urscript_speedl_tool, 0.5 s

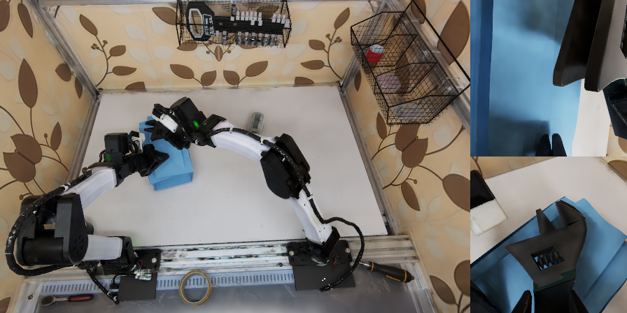R -224 730 519, -70 63 34, 43 -1 90, 27. L -239 776 456, 58 61 55, 60 -77 22, 0. Camera 875, 0 86 51, 100 -1 0

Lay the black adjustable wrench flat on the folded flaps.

speedl(in_tool([-0.045, 0.000, 0.046, 0.01, -0.03, -0.01]), a=5) # right
rq_move(210) # right
speedl(in_tool([-0.004, -0.006, 0.004, 0.00, 0.00, 0.00]), a=5) # left
rq_move(255) # left
